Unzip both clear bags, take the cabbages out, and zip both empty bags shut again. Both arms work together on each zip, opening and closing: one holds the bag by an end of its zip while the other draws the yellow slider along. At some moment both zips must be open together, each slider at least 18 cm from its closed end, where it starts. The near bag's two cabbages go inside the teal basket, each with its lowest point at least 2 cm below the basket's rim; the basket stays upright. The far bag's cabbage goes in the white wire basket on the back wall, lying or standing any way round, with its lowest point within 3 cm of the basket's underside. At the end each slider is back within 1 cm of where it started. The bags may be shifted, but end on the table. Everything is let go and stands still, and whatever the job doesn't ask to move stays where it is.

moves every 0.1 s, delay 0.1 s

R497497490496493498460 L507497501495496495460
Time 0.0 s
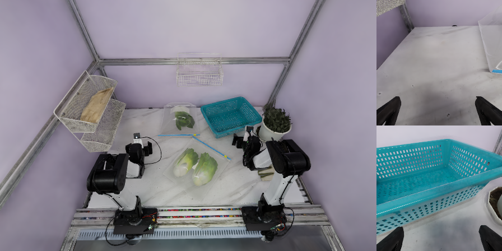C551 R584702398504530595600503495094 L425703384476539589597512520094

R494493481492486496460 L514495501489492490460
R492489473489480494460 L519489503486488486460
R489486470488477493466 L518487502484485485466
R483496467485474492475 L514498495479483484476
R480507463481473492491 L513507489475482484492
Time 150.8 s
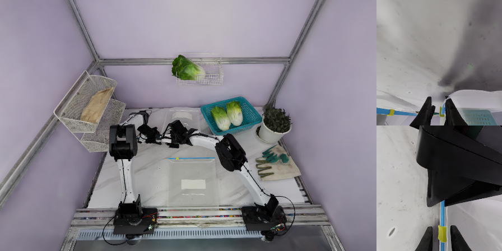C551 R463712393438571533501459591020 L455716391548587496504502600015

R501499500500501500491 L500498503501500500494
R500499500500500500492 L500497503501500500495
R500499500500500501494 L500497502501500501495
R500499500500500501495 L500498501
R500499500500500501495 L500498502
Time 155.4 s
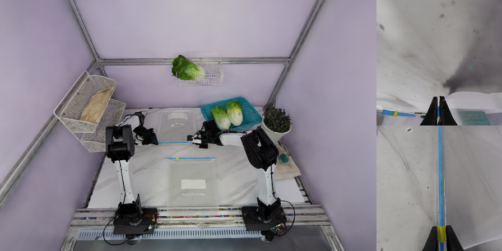C551 R506712392436570531498458591010 L449716389548588498500502600002

R500502498
hold
R500501499499500500517
R500501499499500500517
R500500500500500500511
R498497504
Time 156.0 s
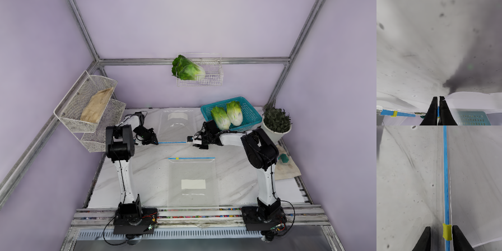C551 R506714390437572529497461592026 L449716389548588498499502600002

R498497504
R498497504
R498497504
R498497504
R505488503 L500500500501501499514
R512480501 L500500500501501499512
R515473498501500501495 L500500499500501499508
R515466496502500502495 L500500498
R504466487498500502500 L500487498
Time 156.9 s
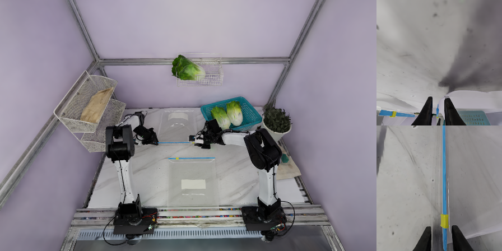C551 R510710390437572529498461592023 L449716390548588499499501600015

R496471477493499501500 L501475497
R487477469488499500500 L503468492499500500507
R478479463485500499500 L506467485499500502507
R478480470488500500500 L507477482497501502500
R480478475490501501500 L512490471495500505500
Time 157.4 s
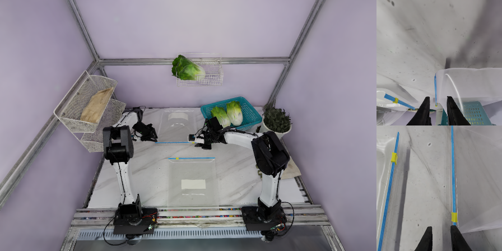C551 R508703380438576520496471596022 L449705391547588503499497600021

R483479478490503501500 L518503460494500508500
R481478478490503501500 L523507451493500511500
R482480483493502501500 L516505465496499509500
R482481484493502501500 L513504472498498510500
R483484486492502501500 L512507472498498510500
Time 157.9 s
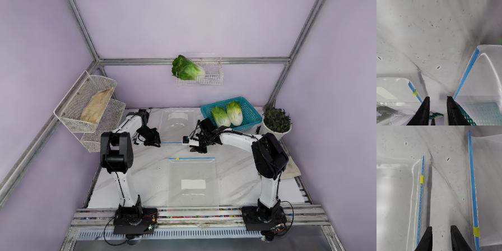C551 R502700371439579510496484599022 L457701377540592500501499600021

R482484486492502502500 L513510466497498511500
R482487487493501502500 L514508469498498510500
R487492491494501501500 L508508480498498508500
R486498494494501501500 L506510487498497505500
R485503497495501501500 L507512490497498504500
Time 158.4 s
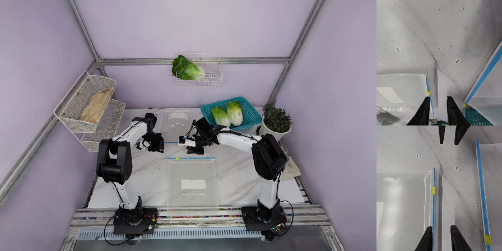C551 R497697366439579505497492600022 L462700368531595501501499600021

R484507498494501500500 L509513488497498503500
R485510498494501500500 L510511488497499503500
R485508499495501500500 L509510489498499502500
R486506499496501501500 L507510490498499502500
R486505499497500501500 L507510490497499502500
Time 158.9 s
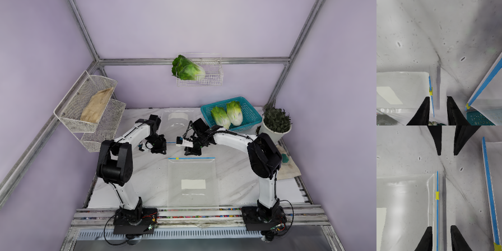C551 R494699364440580501498498600022 L466702366530596501499499600021

R486505499497500501500 L507510490497499502500
R487503501 L505509491497499502500
R489502501 L502509491497500502500
R491500501 L500509493498500502500
R492500501 L499509493498500502500
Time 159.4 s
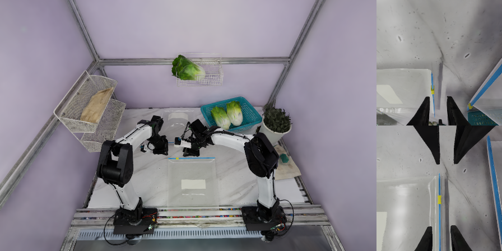C551 R492701364440580499498500600022 L468702365529596501499499600021

R492500501 L500509493498500502500
R492500501 L500508493497500502500
R493500501 L500507494
R496500501 L499505496
R498500501 L499504497
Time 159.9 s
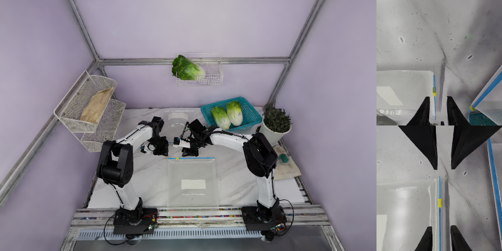C551 R491701364440580498498501600022 L468703364528596500499500600021

R499499501 L500503498
R499499502
R499499502
hold
hold
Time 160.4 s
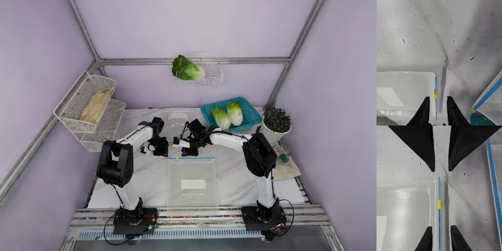C551 R490701364439580498498501600022 L468704363528596500499501600021

hold
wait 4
R492510499 L503508499500500494500
R485518498 L506513498500500488500
R486518498 L506512498500501488500
R485516498 L509510502502501484500
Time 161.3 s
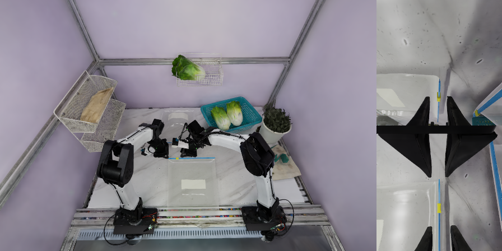C551 R488704363439580497497501600022 L469707361531595497498503600021

R487511502 L511508505504501483500
R488509504 L511509504503501483500
R489510503 L509508505503502488496
R491509503 L507505507504502491500
R492508503 L505504506504502494500
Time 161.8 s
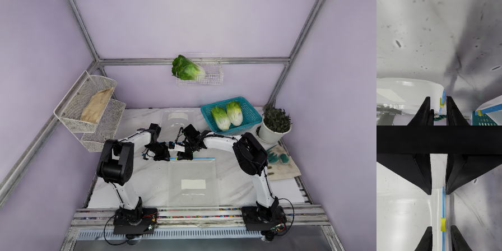C551 R483710362439579496497502600022 L471712360544590497499504600019

R495505504 L503503504503501496500
R496504504502502499500 L502505504502501497500
R497504504502503499500 L501507503502501497500
R497504504502502499500 L501507503502501497500
R499504503 L501506502502501497500
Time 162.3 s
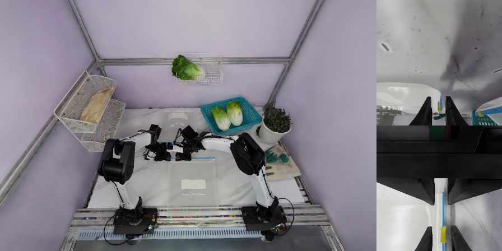C551 R481712363438579496497502600022 L472714361546589498499503600018

R500504503 L501504503502500497500
R500502503 L500503503502500497500
R501502503 L500503502
R501502503 L499502501
R501502503
